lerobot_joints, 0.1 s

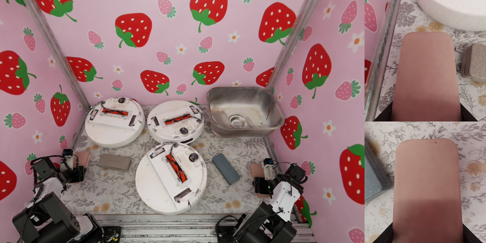R joints -46 65 36 -44 -21 -41, 195 -425 71, 46 4 -89, -4 -100 -6, 69. L joints 41 72 33 -16 22 31, 264 454 71, 65 6 -76, 7 -100 -2, 69. Camera -132 -45 908, 65 -1 -76, -1 -100 1
{"right_j1.pos": -46.4, "right_j2.pos": 64.7, "right_j3.pos": 36.4, "right_j4.pos": -43.9, "right_j5.pos": -20.6, "right_j6.pos": -41.3, "right_grip.pos": 71, "left_j1.pos": 41.4, "left_j2.pos": 72.2, "left_j3.pos": 33.4, "left_j4.pos": -15.8, "left_j5.pos": 22.3, "left_j6.pos": 31.2, "left_grip.pos": 72}

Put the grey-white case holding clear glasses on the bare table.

{"right_j1.pos": -49.4, "right_j2.pos": 67.6, "right_j3.pos": 33.1, "right_j4.pos": -36.1, "right_j5.pos": -24.6, "right_j6.pos": -45.8, "right_grip.pos": 60, "left_j1.pos": 44.9, "left_j2.pos": 77.2, "left_j3.pos": 30.6, "left_j4.pos": -9.0, "left_j5.pos": 28.5, "left_j6.pos": 36.8, "left_grip.pos": 61}
